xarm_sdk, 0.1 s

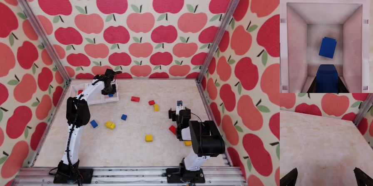R 387 -326 70, 93 -12 -36, -6 -98 18, 94. L 541 165 73, 39 6 -92, 15 -99 0, 31. Camera -132 -66 873, 64 1 -77, 0 -100 -1
right.set_servo_cartesian([387.1, -325.7, 70.5, 153.8, -66.4, 20.7])
right.set_gripper_position(850)
left.set_servo_cartesian([541.3, 164.7, 72.7, 179.7, -23.4, 9.0])
left.set_gripper_position(280)

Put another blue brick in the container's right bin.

left.set_servo_cartesian([543.3, 164.6, 62.9, 180.3, -24.0, 8.6])
left.set_gripper_position(130)
